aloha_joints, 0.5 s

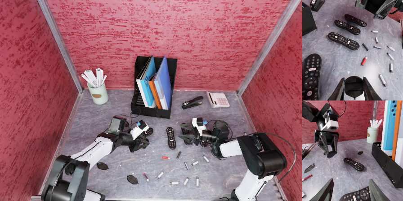R joints 10 104 32 66 -65 -2, 327 -91 151, 25 97 -7, 97 -25 -6, 59. L joints -17 84 43 -13 46 26, 281 96 123, 19 -81 -56, -89 -38 26, 33. Camera -111 81 910, 65 -1 -76, -1 -100 1
[-0.293, 1.462, 0.752, -0.225, 0.803, 0.454, 0.34, 0.183, 1.813, 0.555, 1.145, -1.135, -0.037, 0.61]

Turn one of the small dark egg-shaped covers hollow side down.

[-0.378, 1.787, 0.741, 0.897, 1.147, 0.100, 0.01, 0.267, 1.953, 0.674, 1.342, -1.299, 0.064, 0.58]
